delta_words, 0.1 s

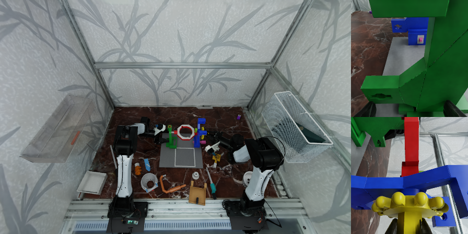R 193 755 496, -84 -2 55, 2 -100 -1, 24. L -52 851 535, 96 26 -3, -3 0 -100, 72. Camera 894, 0 77 64, 100 0 0

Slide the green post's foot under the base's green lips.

R right 0 close 24 L right 12 up 8 near 3 tipaway 1 cw 1 open 1
